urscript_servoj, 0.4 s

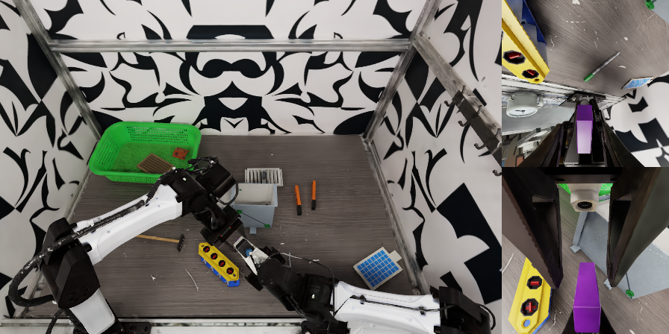R joints 69 54 22 0 30 -1, 182 -60 139, 72 52 -46, 67 -70 26, 8. L joints -46 101 88 -60 33 -88, 195 -33 170, -24 -53 -81, 65 -71 27, 36. Camera -108 -57 884, 62 -1 -79, -1 -100 1
servoj([1.2043, 0.9397, 0.3890, 0.0070, 0.5160, -0.0169]) # right
rq_move(231) # right
servoj([-0.8050, 1.7595, 1.5296, -1.0529, 0.5694, -1.5427]) # left
rq_move(153) # left

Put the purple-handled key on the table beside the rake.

rq_move(255) # right
servoj([-0.8286, 1.7683, 1.5146, -1.0123, 0.5626, -1.5668]) # left
